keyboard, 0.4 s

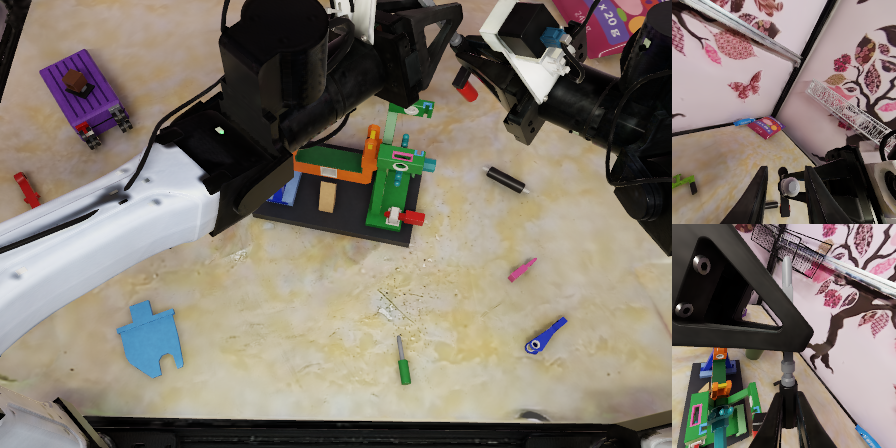R 133 432 375, -73 21 65, 53 -41 74, 14. L 86 386 381, 76 4 65, 60 -43 -67, 33. Camera 712, -1 91 41, 100 1 0

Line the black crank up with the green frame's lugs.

R> x14 L> x33
